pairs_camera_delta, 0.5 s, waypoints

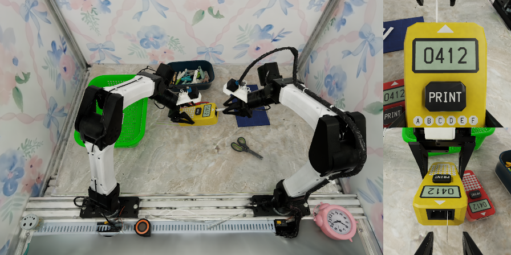R 132 -74 827, -80 21 56, 15 -84 53, 31. L 4 -53 877, 77 45 45, -16 82 -55, 71. Camera 842, 1 -53 -84

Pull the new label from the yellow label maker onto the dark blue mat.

R: position x=+0 y=+0 z=+0 rotation rx=-0.2 ry=+0.0 rz=+0.0 grip=-31 | L: grip=-11
